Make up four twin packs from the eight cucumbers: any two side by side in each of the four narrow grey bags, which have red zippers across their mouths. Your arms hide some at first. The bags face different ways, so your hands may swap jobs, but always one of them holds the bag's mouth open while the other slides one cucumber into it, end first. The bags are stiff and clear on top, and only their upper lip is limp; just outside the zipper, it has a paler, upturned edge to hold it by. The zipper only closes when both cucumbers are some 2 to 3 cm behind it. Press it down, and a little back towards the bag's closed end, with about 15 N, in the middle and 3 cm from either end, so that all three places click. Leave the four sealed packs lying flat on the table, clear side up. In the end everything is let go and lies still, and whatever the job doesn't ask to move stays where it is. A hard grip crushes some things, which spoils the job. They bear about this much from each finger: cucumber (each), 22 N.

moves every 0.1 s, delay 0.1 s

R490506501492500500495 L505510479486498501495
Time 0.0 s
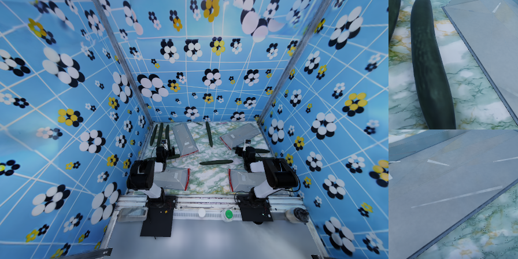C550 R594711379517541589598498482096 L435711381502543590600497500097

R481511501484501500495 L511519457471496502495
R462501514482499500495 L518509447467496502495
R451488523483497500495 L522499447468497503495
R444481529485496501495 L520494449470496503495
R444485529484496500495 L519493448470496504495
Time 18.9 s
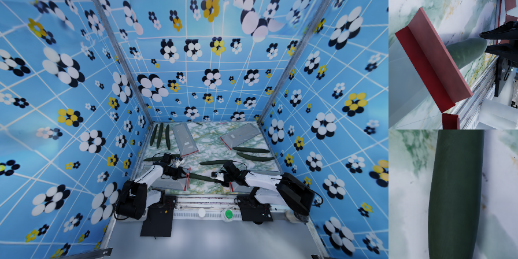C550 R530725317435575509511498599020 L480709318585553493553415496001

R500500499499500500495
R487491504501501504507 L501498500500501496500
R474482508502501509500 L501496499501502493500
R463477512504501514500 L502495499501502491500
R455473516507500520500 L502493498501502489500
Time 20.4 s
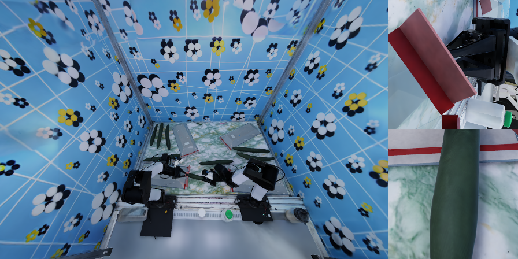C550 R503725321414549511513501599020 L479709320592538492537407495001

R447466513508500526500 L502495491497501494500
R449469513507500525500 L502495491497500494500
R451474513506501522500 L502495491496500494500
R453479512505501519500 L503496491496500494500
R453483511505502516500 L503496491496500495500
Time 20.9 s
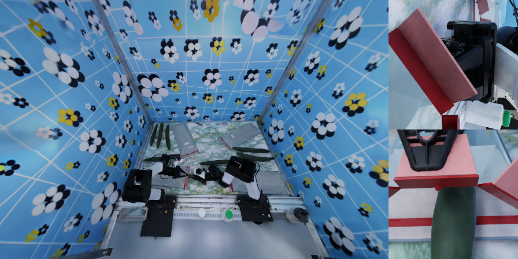C550 R486723323406531510511501599019 L479708320593536492535407495001

R453486511504502514500 L502497494497500497500
R455484511504502513500 L501497497
R459483511504502512500 L500498499
R462484508504502512500
R464486506504501511500
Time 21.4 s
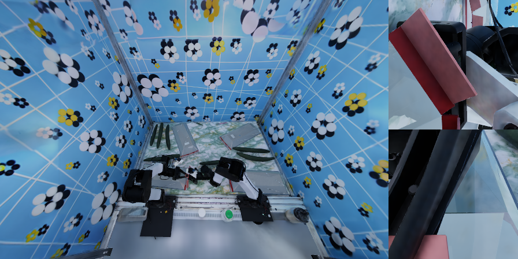C550 R469723325403521510510501599019 L480708318594532492532405497001

R474486505504501509500
R485488504503502507500
R493490504502502505500
R494490504503502505500
R494490504503502505500
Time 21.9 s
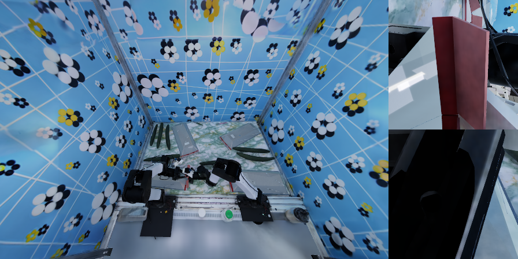C550 R465723325402518509509500600019 L480707318594532492532405498001

R494490504503502505500
R495490503503502504500
R496490503502502504500
R497491503502501503500
R498491503502501503500
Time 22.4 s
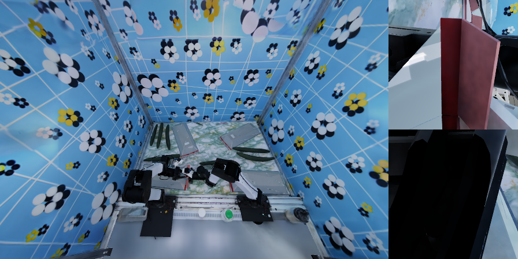C550 R464722326402517510511500599019 L480707318594532492532405498001

R498492503501501503500
R498492502501501503500
R498492502501501503500
R498492502
R498493502
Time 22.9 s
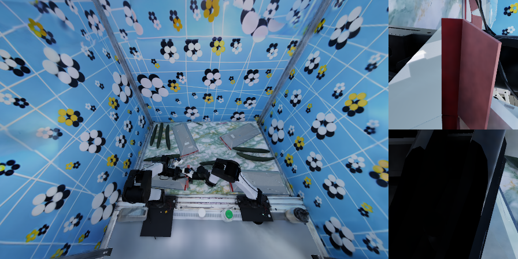C550 R464722326402516511511499599019 L480707318594532492532405497001

R498493502501500502514
R498493502501500502507
R498493500
R497493497501498502500
R498494498
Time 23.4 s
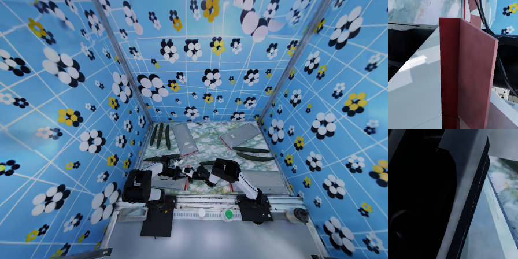C550 R464722327402516513513499599026 L480707318595532492532405498001

R498494498
R498494498
R513498495500498498500
R529502493500497493500
R549508489498497487500
R564514486496496481500
R573518484494497475530 L499503501
R579527483492497469530 L499502501
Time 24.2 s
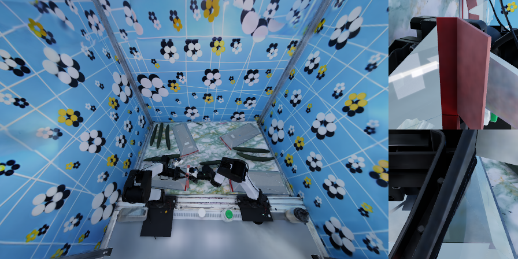C550 R477716325403520512512497599039 L480707318594532491532405498001

R572529482490498467517
R565533481488498467500
R558536478487498467500
R558538475486497466500
R559538475486497466500
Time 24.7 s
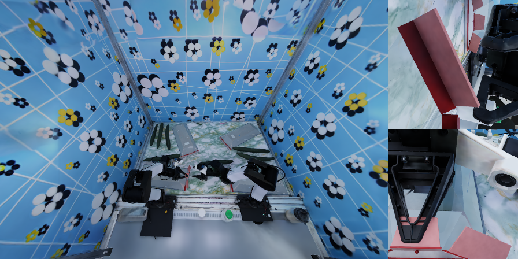C550 R492703325406533514512494599056 L480708318594533491533406498001

R560537475486497467500
R563537475485494467500
R565536475485492467500
R575529485487491468500
R585525489488490469500
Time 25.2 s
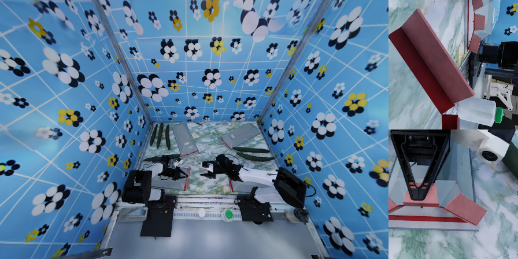C550 R507696327414549514510491599056 L480708318594533492533406498001

R594523496487491470500
R595522494486490471500
R592522493483490472500
R588519490482490474500
R584518489480491477500
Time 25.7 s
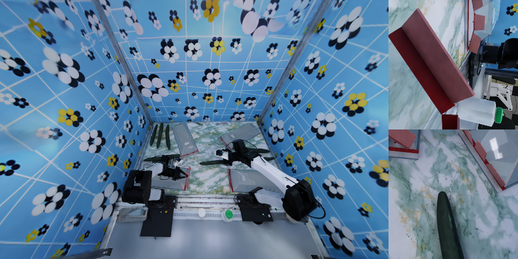C550 R539688347430567525513478597056 L480708318594533492533406498001

R581516488478491479500
R579512488478493481500
R576510489477494483500
R574508487477495484500
R571507488476495486500
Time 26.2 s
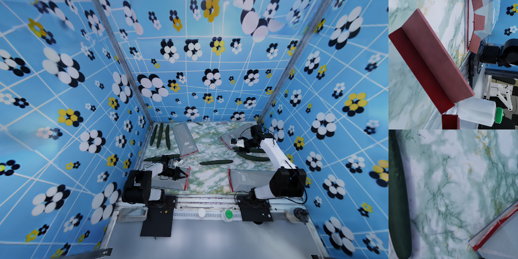C550 R576682367453583530512472595056 L480708318594533492533406498001

R568506489476496488500
R565505489475497490500
R552508489477499494500
R540509489479501498500
R516516475478500502500
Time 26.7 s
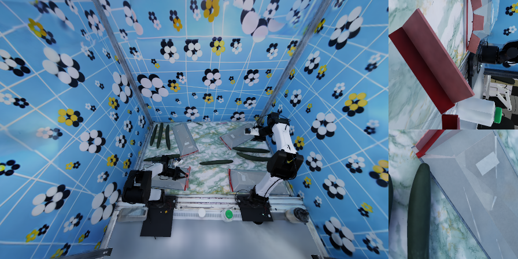C550 R602675382470589534511468594056 L480707318594533492533406498001

R500521466477499506500
R490525458476498508500
R488524459477498508500
R488524461478498508500
R488524462478498508500
